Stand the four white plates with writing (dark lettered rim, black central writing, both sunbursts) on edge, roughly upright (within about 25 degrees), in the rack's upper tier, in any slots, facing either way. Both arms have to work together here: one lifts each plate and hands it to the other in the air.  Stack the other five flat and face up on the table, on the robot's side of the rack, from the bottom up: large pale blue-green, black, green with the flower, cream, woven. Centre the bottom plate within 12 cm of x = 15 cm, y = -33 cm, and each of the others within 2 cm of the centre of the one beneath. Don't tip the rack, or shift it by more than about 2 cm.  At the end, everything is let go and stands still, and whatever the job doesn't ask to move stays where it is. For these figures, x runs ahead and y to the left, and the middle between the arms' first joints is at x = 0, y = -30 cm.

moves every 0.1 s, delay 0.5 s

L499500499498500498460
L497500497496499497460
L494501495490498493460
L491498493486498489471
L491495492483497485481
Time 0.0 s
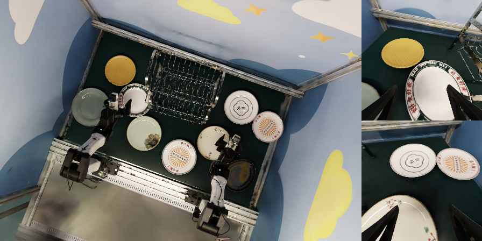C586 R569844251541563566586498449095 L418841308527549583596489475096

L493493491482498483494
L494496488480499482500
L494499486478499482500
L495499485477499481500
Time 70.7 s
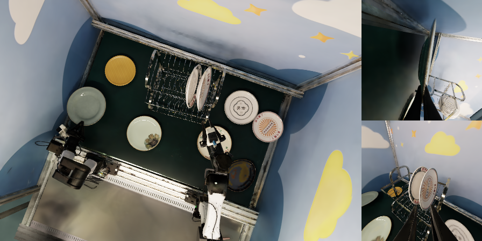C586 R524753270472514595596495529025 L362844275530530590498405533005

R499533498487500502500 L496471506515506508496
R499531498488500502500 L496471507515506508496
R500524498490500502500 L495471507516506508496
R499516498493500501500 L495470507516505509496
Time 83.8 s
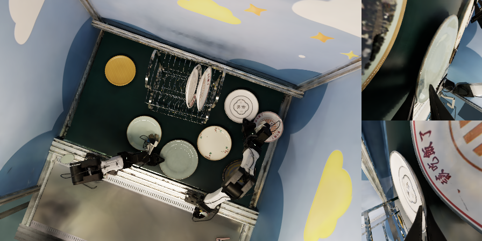C586 R590857279487566574513576436006 L472858221576564489564424498026

R489429480517493496496 L463499499499500511500
R483428471516490494496 L464500499501501511519
R481431470515488492496 L466509497503502514519
R479439470514487491496 L469520496504503518510
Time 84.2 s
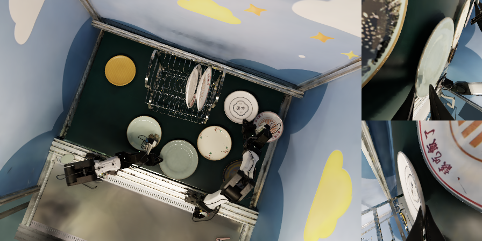C586 R589854276487565575509576436005 L469853222577563491563423498026

R481452477512488493496 L472524497503502518500
R479458474511489494496 L477520499506502517500
R479458472510488494496 L479519499509502516500
R476456467510488493496 L481518499512503516500
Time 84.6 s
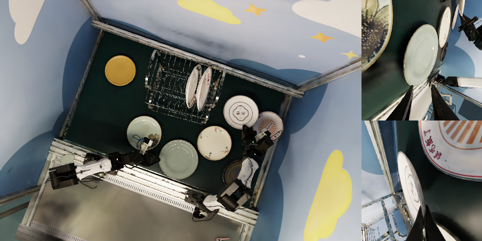C586 R586843267486562577511578438005 L466842223581558493557418493044

R480456475511489493496 L481519500510502515500
R478457475512488494496 L481519503512501515500
R476460472511488495496 L480518503513501516500
R473461465510488495496 L481516503515502516500
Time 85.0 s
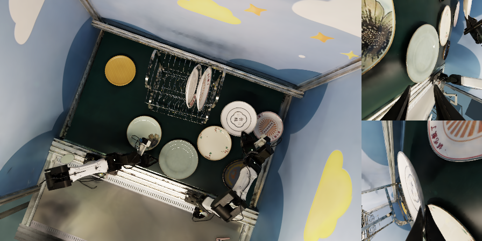C586 R581838257484563576518577439005 L464841223578562494561422486045

R475463472510489496496 L481516504512501514500
R474463473510488496496 L481517505513501515500
R472465472510487496496 L480518505514502515500
R470464466509487496496 L481515504515503515500
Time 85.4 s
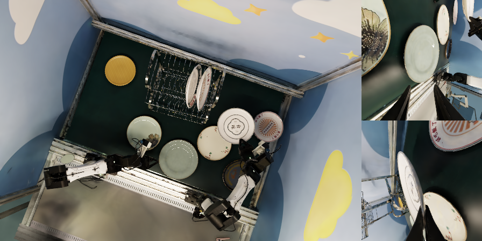C586 R578831248482564575526576441005 L464840222576565498562426474045

R473466473510489497496 L481516505513501514500
R469465474510488498496 L481515506514501515500
R467465473510488498496 L481515506516502515500
R465462469510488497496 L481513507517502515500
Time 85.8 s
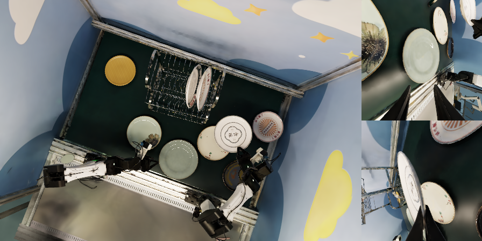C586 R573826237481566573533574442005 L464838222575566504563431463045

R472463480511490497496 L481516507514501514500
R464461492510488497496 L480515508515501515500
R457461501509486496496 L481514508517502515500
R455461503509487496496 L482512507518502515500
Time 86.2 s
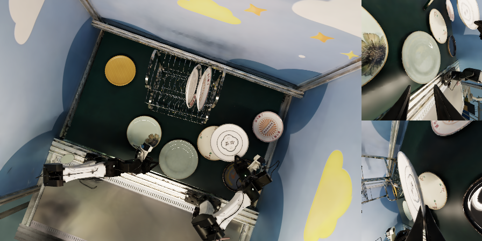C586 R568822227478568570541571443005 L464836222574567509562438452045

R453462507507488494496 L482511508519502514500
R455465510505489494496 L481513509519502515500
R454467514503490495496 L480513510519502515500
R467472511503495497496 L481514510516500514500
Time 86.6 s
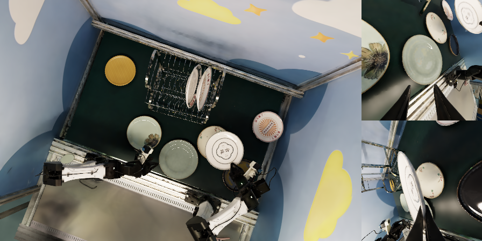C586 R561817220475570567549569447005 L464834222572567515561447442045

R469472512503496497496 L481513510517500514500
R468471513503496496496 L482512510518501514500
R462468516503494494496 L482511510519502514500
R471469513506496496496 L483512511516500514500
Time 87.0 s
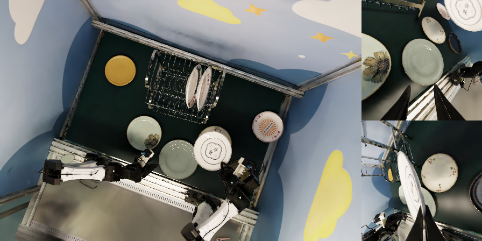C586 R546810223470572562563564456005 L465831221572566522559458431045

R473469513506498496496 L482512511517500514500
R472469515505498495496 L483512511518501514500
R464466518505495494496 L483512510520502515500
R472470516505497497496 L483513511517501515500
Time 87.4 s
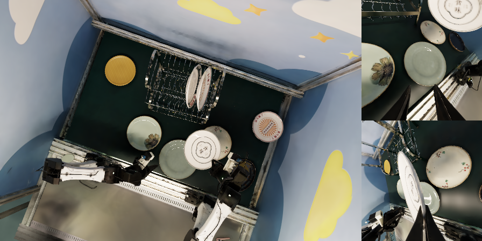C586 R535807226468578554571557460005 L465829221572564527557468424045

R475473516504498497496 L483512511518501515500
R473473516503498496496 L483511511520501515500
R465469518504495495496 L483511510522502515500
R474472514506497498496 L484513511518500514500
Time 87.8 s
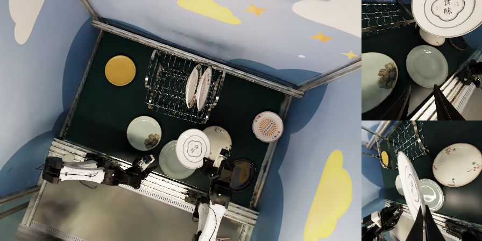C586 R524802229469582549579551466005 L464827221572561533555479419045

R482474512506500499496 L484511513521501514500
R485476510505500500496 L485507512524502515500
R488477510506500500496 L486504511529504515500
R491479508507500503496 L486501511531505515500
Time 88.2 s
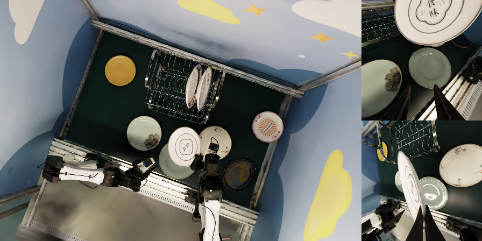C586 R513798233471586543586543471005 L464824221572558538551492414045

R497481505507502503496 L487501513532504515500
R499481504508502504496 L488500513533504514500
R498480506508502504496 L488499513533505513500
R497481506509502504496 L488499512533505513500
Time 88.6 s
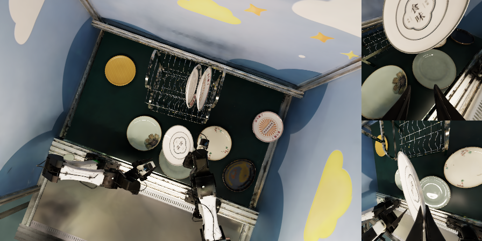C586 R508796235474588540589538474005 L464822221572554543547508412045

R497481506509502504496 L487501513533505514500
R497481506509501505496 L487503512533505514500
R496480506509501505496 L487504512534505514500
R496480506509501505496 L488503510534505514500
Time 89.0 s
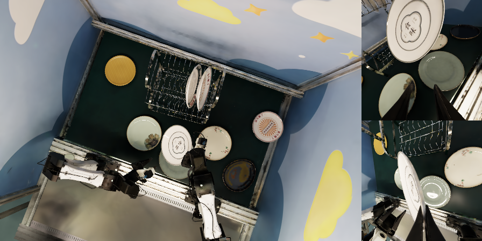C586 R508796235475589539589537473005 L464817221574545550539533414045

R496480506509501505496 L490502509533505514500
R496480506509501505496 L491501508533505514500
R496480506509501505496 L492502508532505513500
R496481506509500505496 L492503507532505513500
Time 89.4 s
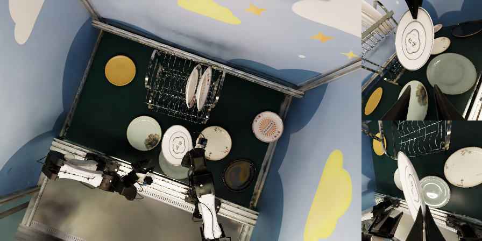C586 R508796235476589539589537472005 L464812222577533555531556423045

R496482505508500504496 L494503506532506513500
R496486503506500503496 L496503506531506513500
R497491502504500502496 L500506508525504512500
R498494502503500502496 L504511509519503511500
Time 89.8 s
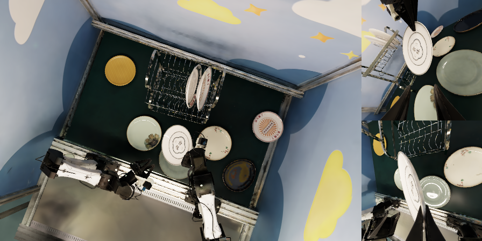C586 R508796235476589539589537472005 L464808223580521557523576440045

R498494502503499502496 L506515508514502510500
R498494502503499502496 L506521506511502511500
R498494502503499502496 L506524505508502511500
R498494502503499502496 L506526505505501511500
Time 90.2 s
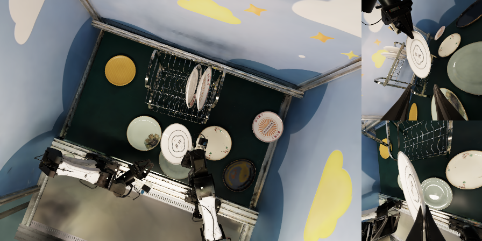C586 R507793236474586543588540473005 L463803223583510555516590460045

R498494501503499502496 L506527506504501510500
R498494501503499501496 L504527504503501510500
R498495501503499501496 L502525503502500509500
R499495501503500501496 L499524501501500509500
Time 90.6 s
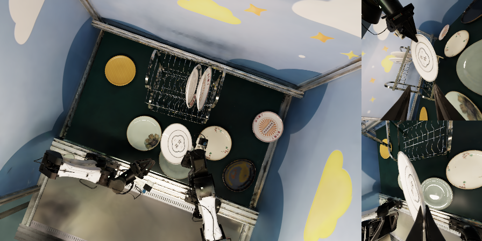C586 R507793236474586543587540473005 L466801226583505555515594469045

R499495502503500501496 L499525502501500509500
R499495501503500501496 L498525502501500510500
R500495501503500501496 L498525502502500510500
R500496501 L498525502502499510500
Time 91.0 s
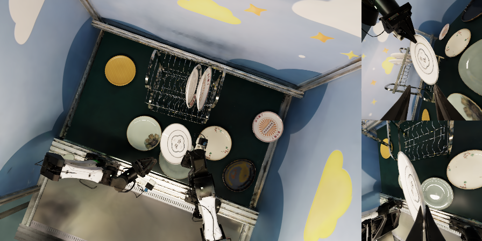C586 R507793236473586543587541473005 L468801227584504555514595471045

R500496501 L498525503502499510500
R499496501 L498525503501499509500
R499497501 L498525503501499509500
R499497501 L498525503501499509500
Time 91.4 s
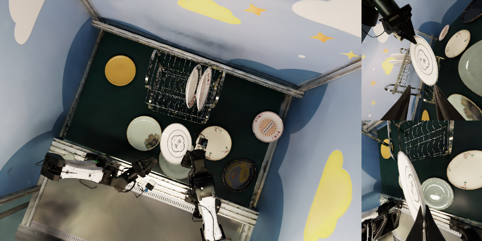C586 R507792236473586544587541473005 L468801227584504554514595471045

R500497501 L498525503501499510500
R500497501 L498525503501499510500
R499497501 L497525502501499509500
R499497501 L497523502501499509500
R499497501 L497523502501499508500
R500497501 L498523502501499508500
R500497501 L498523502501499508500
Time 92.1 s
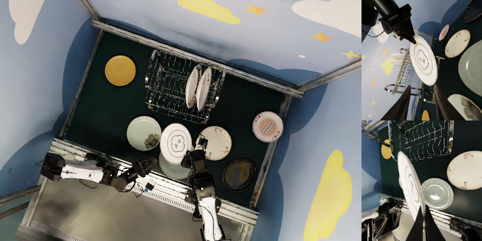C586 R507792236473585544587541474005 L468802227584505554513595471045

R500497501 L497522502501499508500
R499497501 L497521502501499508500
R499497501 L497521502501499508500
R499497501 L497521502501499508500
R499498501 L497521502501499508500
L497521502501499508500
